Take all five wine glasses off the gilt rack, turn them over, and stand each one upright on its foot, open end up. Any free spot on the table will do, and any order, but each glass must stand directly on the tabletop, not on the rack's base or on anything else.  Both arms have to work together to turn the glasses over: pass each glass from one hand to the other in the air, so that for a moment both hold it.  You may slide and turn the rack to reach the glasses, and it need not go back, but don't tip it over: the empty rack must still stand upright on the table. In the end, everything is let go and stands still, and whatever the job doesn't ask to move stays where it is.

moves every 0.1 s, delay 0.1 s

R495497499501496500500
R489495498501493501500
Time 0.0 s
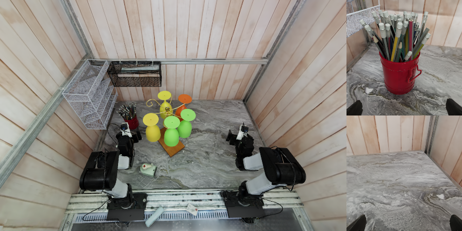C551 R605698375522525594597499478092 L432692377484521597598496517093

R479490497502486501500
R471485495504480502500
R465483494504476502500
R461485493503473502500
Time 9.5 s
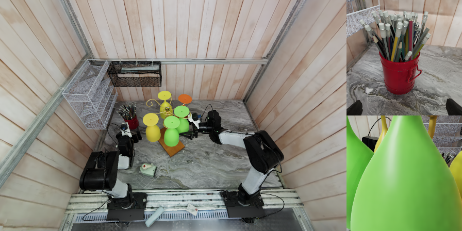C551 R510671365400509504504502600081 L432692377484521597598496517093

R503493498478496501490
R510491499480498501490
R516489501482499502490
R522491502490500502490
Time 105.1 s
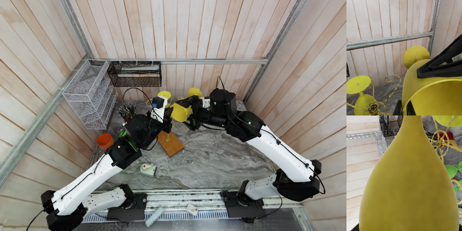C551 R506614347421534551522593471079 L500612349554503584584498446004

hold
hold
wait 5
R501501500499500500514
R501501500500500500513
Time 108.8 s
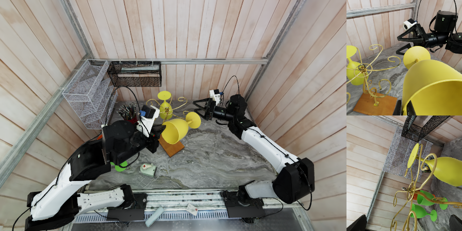C551 R527635372408506538520592533091 L493610324565531569575492434004

R494517519527488500500 L497515493491498507500
R495511514523490500500 L498512495493498506500
R495516516524490500500 L497514495493498507500
R493513515527489500500 L498516494492498508500
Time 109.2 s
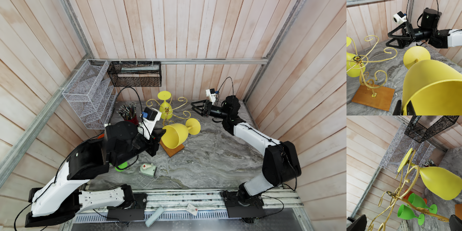C551 R525642380405501532517586548091 L493613322565538566574491433004

R492517519531488500500 L500521492490498510500
R491521521532488500500 L501526492488498512500
R489518517534488500500 L502536493485498515500
R488515513536488500500 L503543494482498518500
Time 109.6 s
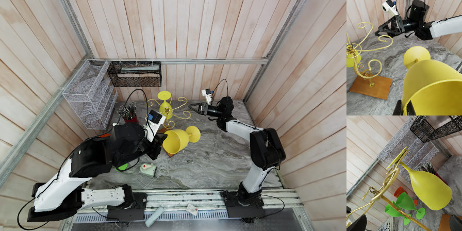C551 R522651388402495521511572569091 L495618319562550561573490433004

R488514510535489500500 L505549495480498519500
R488517509534489500500 L505552495479498520500
R491514504525492500500 L502540497484498515500
R491516504524492500500 L499538498485497514500
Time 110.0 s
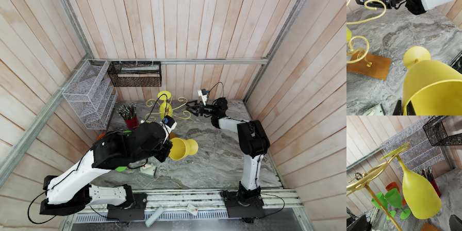C551 R519656393401490509503548588091 L499632318551571549575492435004

R490518505524492499500 L500540500485497515500
R491517506521493499500 L501538501487497514500
R489522505519493499500 L503545502486498517500
R487525504519492499500 L501548502485497517500
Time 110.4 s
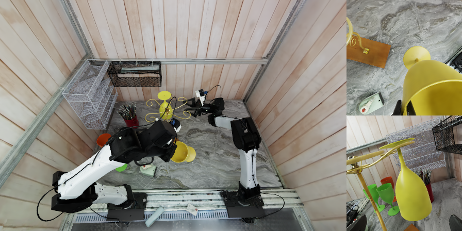C551 R517660396401489501497528596091 L501641319542581540577491437004

R488522504517493499500 L499543503486497516500
R488523502514494498500 L498546504485497517500
R488520500512494498500 L497547504485497517500
R489517500510495499500 L496545503486497517500
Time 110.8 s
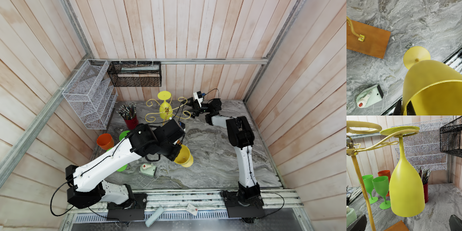C551 R515664398401489494493511599091 L503653321531590530579493439004

R491516500506496499500 L494548503486497517500
R493516498502497499500 L491548504485497517500
R494513498500497499500 L489546504486497516500
R494511498 L490545503489498514500
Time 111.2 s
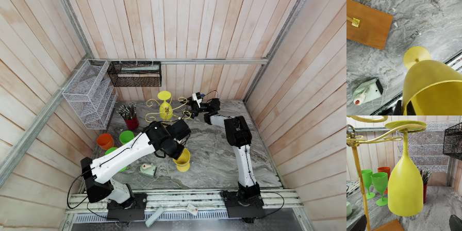C551 R514666399401490491490502599091 L503666324518597519582495443004

R494512499498498499500 L491544500492500511500
R494513499497498498500 L492539498494500508500
R495512499496498498500 L494534499496500506500
R497508500497499499500 L496527499498500505500
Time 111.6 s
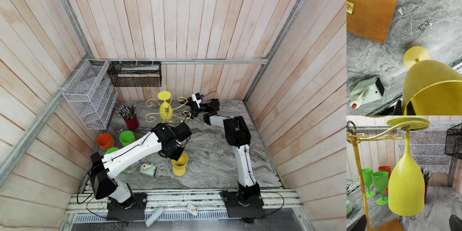C551 R513666398401490489489501599091 L502676325511599512583497445004

R499504500 L496524499498500505500
L495520498498500505500
L494518498498500505500
L493514497498500505500
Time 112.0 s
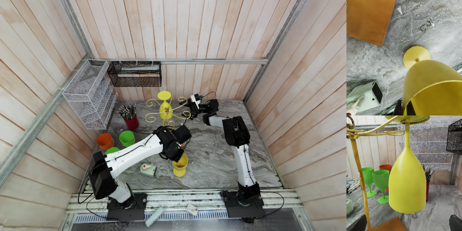C551 R512669398401491488488503599091 L502683325511599512583497445004

L492511497498500505500
L492508496498500506500
L491508496498500506500
L490508496498500506533
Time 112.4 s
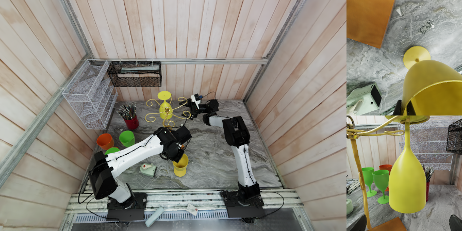C551 R512669398401491488488503599091 L503684326512599512583496445004

L490508496498500506533
L491507495497500506520
L492506496498500505500
L494504497498500504500
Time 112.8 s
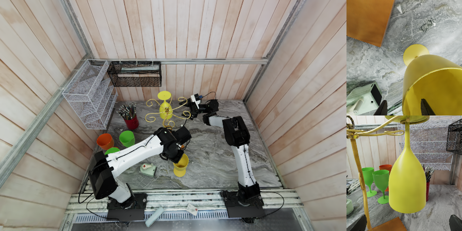C551 R512669398401491488488504599091 L502685325511599511583497445036

L496503498499500503500
L497492498
L498484499
L499477500
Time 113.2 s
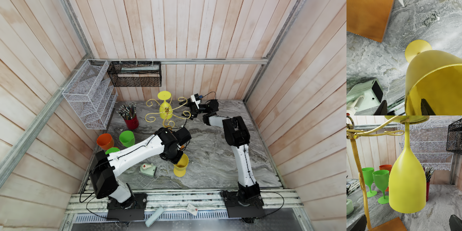C551 R512669398401491488488504599091 L501686324508599509583498445036

L501475502
L500479501
L500483500
L500485500
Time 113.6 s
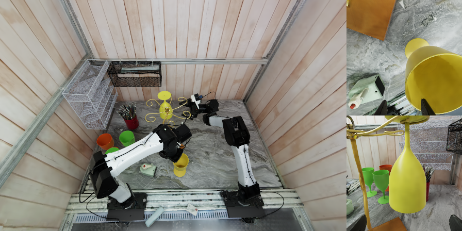C551 R512669398401491488488504599091 L500680324508599509583498445036

L501485501
L501485502
L502485502
L502488502
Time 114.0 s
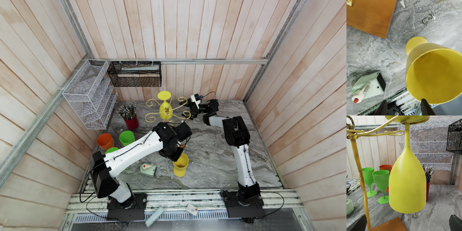C551 R512669398401491488488504599091 L500676324507599509583499445036

L502491501
L502493502
L502494502
L503494503
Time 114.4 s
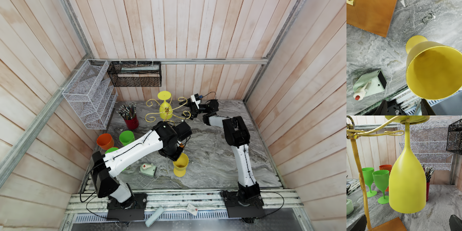C551 R512669398401491488488504599091 L500675323506599508583499445036

L503494503
L503494503
L502497502
L501498501
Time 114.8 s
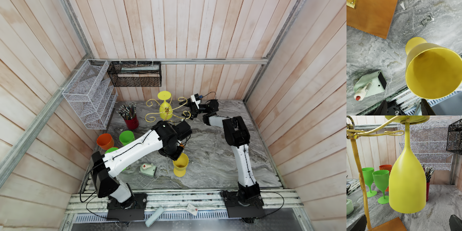C551 R512669398401491488488504599091 L500674324507599509583499445036

hold
hold
R489504499500500499500
R478507498500500497500
R465511497500500496500
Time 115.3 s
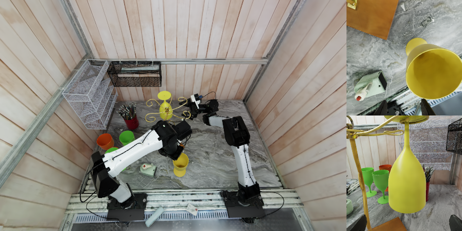C551 R511669398401491489488504599091 L500674324508599510583499445036

R457512495501500496500
R466505496503501497500
R470498499504501499500
R473494502505502500500
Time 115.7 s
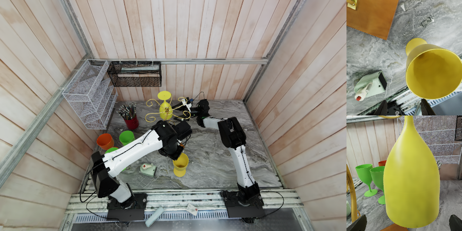C551 R499675395401495487487508599091 L500674324508599510583499445036

R474491503505502501500
R474496501503501500500
R478501501
R483505502
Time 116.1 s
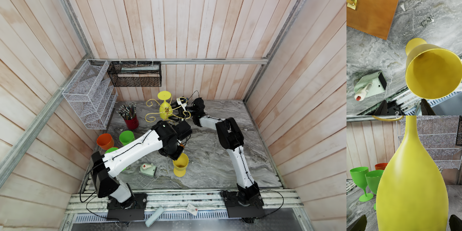C551 R492672395401495488488505599091 L500674324508599510583499445036

R486508503
R487510503
R489509502
R492507501
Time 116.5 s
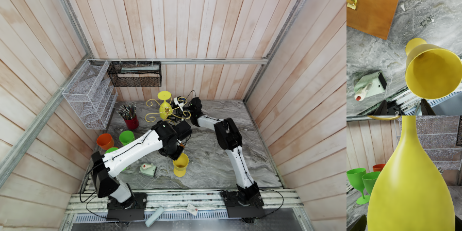C551 R488672395401495490489506599091 L500674324508599510584499445036

R495505501
R497505502
R497505501
R497505500
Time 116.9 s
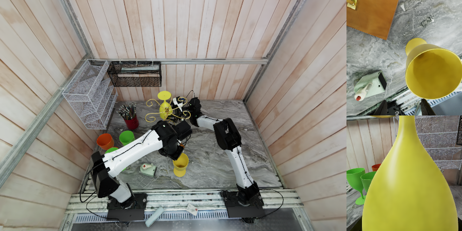C551 R487672395401495490490506599091 L500674324508599510584499445036

R498504499501499500493
R499502499501499500493
R499500499501499500486
R500498499501499500486
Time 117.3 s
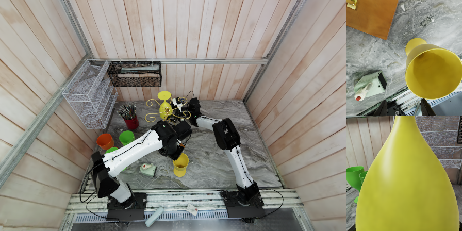C551 R486674396401496490489505599082 L500674324508599510584499445036

R500499499500499500486
R500499499500499500493
R500499498500499500493
R499494500500499501493
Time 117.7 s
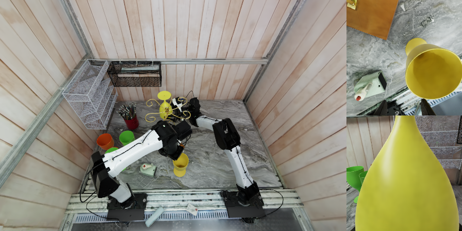C551 R486674396401496490489504599080 L500674324508599510584499445036

R497489502500499503490
R497488507500500503490
R497489511
R501492512499500502490
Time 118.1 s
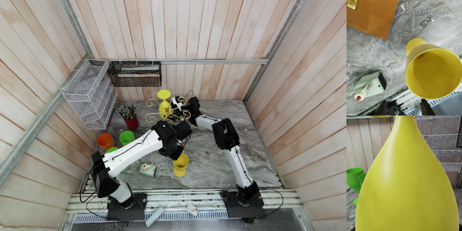C551 R485672397401494489488503599080 L500674324508599510584499445036

R505495513
R511499511498500501490
R515500510
R518499507498501502490
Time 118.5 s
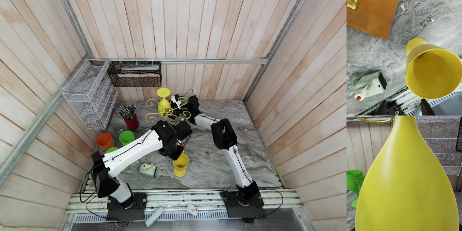C551 R484671399401493487487502599080 L500674324508599510584499445036

R520497506
R520497502
R518501497
R516498493499500502490
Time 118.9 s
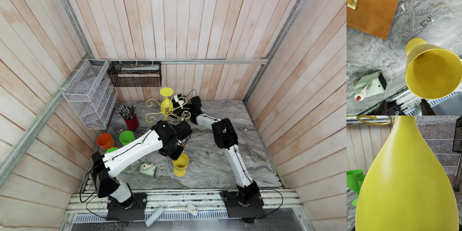C551 R488672400401491488487503599080 L500674324508599510584499445036

R515490490
R512487487501500503490
R510487485
R504487484501501503490
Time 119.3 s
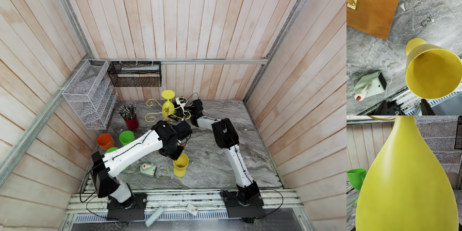C551 R490674397401490487487503599080 L500674324508599510584499445036

R500488484501501504490
R494487484501501504490
R487486484500501504490
R483486485499501503490
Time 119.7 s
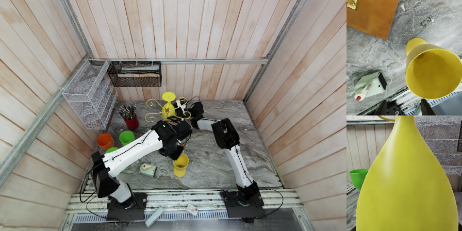C551 R489674394402488487487501599080 L500674324508599510584499445036

R481486487
R480485494499502502490
R481485501500503502490
R481485509500504502490
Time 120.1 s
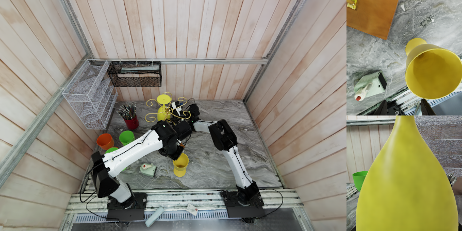C551 R482673388402487484484502599080 L500674324508599510584499445036

R480489516500504502490
R482498523498504500490
R485506528496504499490
R492508532495505498490
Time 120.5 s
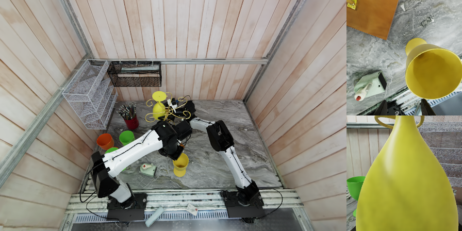C551 R476669391403485483483498599080 L500674324508599510584499445036

R497505532495505498490
R502502530495505498490
R504501523496505498490
R505501521496504498490
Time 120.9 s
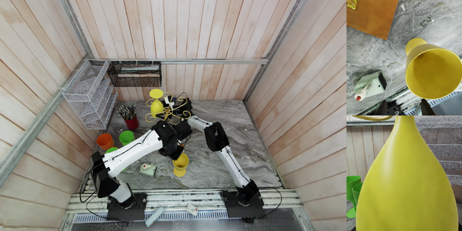C551 R472670397402486484484500599080 L500674324508599510584499445036

R506502521497504498490
R505502521498504499490
R506504520498504499490
R505504519497504499490
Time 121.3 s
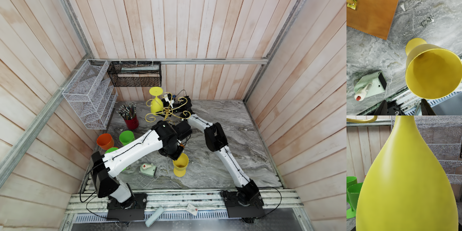C551 R472669400402487485485501599080 L500674324508599510584499445036

R505503518498503499490
R505502517498503499490
R506502514498503499490
R507503511497503499490
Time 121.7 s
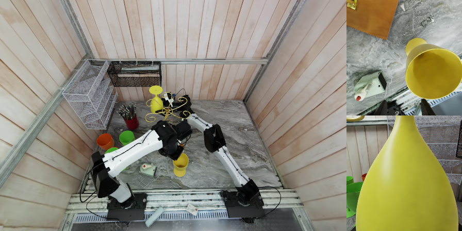C551 R471670404402487486485501599080 L500674324508599510584499445036

R507502509498503499490
R507502509499503499490
R506501509499503499490
R507501508
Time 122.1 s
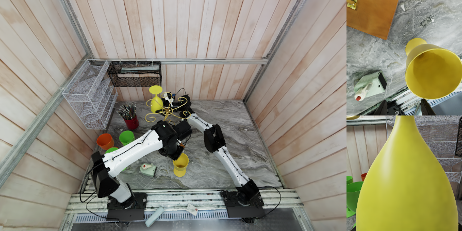C551 R472670404402488486486502599080 L500674324508599510584499445036

R506500507
R504499505
R502492502
R500491500
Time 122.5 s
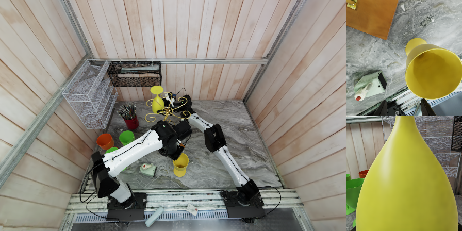C551 R473673406401489488487504599080 L500674324508599510584499445036

R499491499
R499491499
R500492499
R500492499
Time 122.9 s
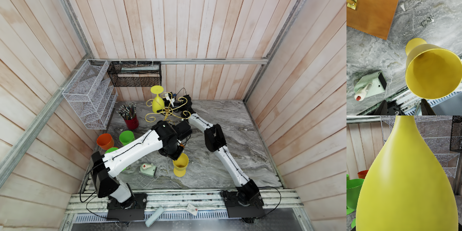C551 R473673407401489489488504599080 L500674324508599510584499445036

R500492499
R500492499
R501493499
R501493499
R500494499
hold
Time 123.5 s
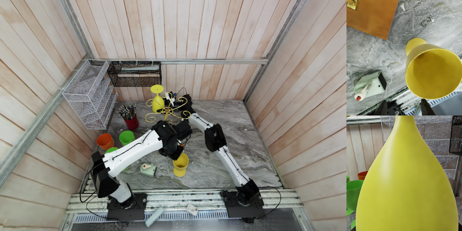C551 R473671407401489489489503599080 L500674324508599510584499445036

hold
R500503501
R500503500
R500503500
R500502500
R502498505496502500490 L503492502503500499500
R505493511493504500490 L507484504507500497500
R508485517489508500490 L512471508512499495500
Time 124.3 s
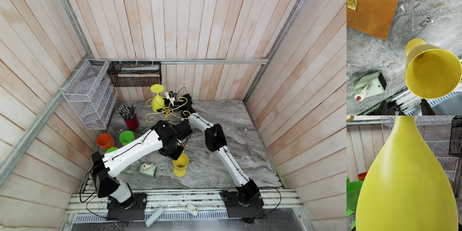C551 R474670407401488490489504599080 L501673324509599511583499445036

R511478522485510500490 L513464511516498494500
R512475521486510501490 L510467511515497495500
R512475520487510501490 L508467513516496496500
R510481519486509501490 L508465515517496496500
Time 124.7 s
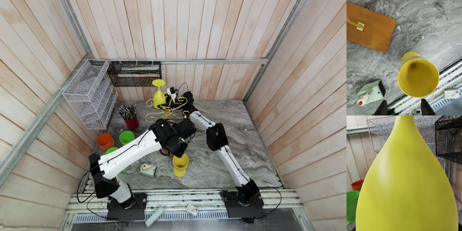C551 R475666412401488498496512599080 L506663326515596522583500444036

R508488516486508500490 L508466515517496496500
R508491516486507500490 L508465517518496496500
R509489515486507500490 L508465519519495497500
R509487514488506501490 L508467519518495497500
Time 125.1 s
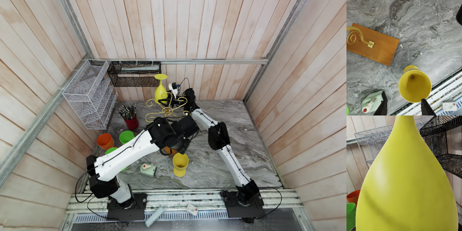C551 R478661416401487507504522597080 L509652329521590537584503445036

R511483513489507502490 L506465522519495497500
R512479513489507502490 L504463525520495497500
R511478511490506502490 L504466524519495497500
R513476510489506503490 L504464526520496497500
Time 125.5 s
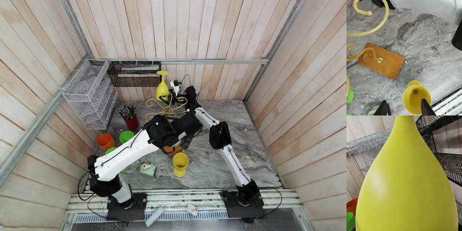C551 R481658421402489516512534593080 L512640334523581554586509450036

R515475511488507503490 L504463529522497497500
R514477509489506503490 L504466528520497497500
R518467508486507504490 L503461532523497496500
R521459507482508504490 L502455537526496495500
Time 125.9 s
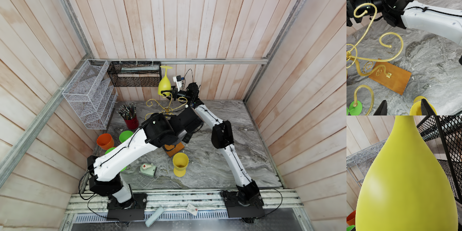C551 R484651424404489524517543589080 L513631340524570567587515453036

R524449502477509505490 L501449542529495494500
R526440497474510506490 L497444545531494493500
R527441491473509506490 L495443545531494493500
R526448487471507506490 L493442543531494492500
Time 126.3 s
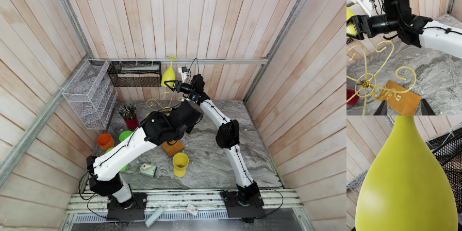C551 R490637425406490534522557579080 L515622349525555580588522458036

R523463485470505505490 L493446536528495492500
R521476484468503505490 L493451529524495493500
R515490489474502503490 L494460519519496494500
R514492484474500503490 L494469511513497494500
